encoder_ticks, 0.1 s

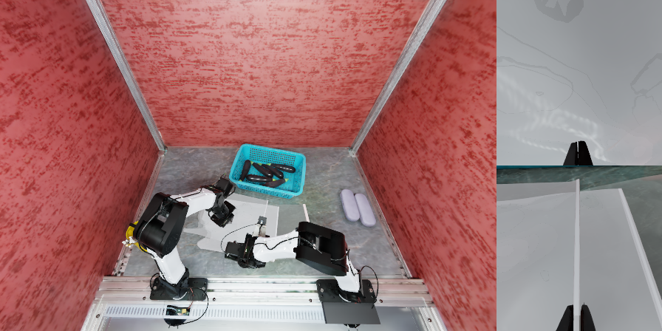R joints 76 120 67 -38 49 90, 210 1 21, 74 -19 -64, -25 -97 0, 5. L joints -24 100 55 -37 14 -76, 266 138 20, 1 -26 -96, 77 -61 18, 0. Camera -116 49 880, 64 1 -77, 1 -100 0
2909,3408,2813,1617,2602,3077,5,1771,3191,2669,1631,2206,1184,0

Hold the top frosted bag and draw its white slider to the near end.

2958,3421,2850,1538,2567,3149,0,1771,3204,2654,1668,2192,1186,0
